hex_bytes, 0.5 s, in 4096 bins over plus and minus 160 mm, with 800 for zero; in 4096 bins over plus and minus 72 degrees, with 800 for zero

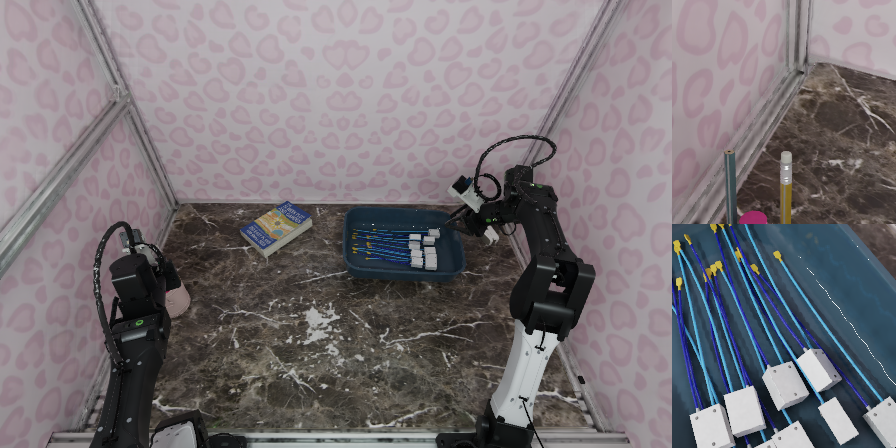R 335 704 647, -61 68 40, 56 2 83, 33. L -391 652 461, -37 36 86, 92 0 40, 14. Camera 890, 2 75 66, 100 -3 0

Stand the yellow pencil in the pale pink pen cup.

800800800800800800A517C78017B08007937FFD60
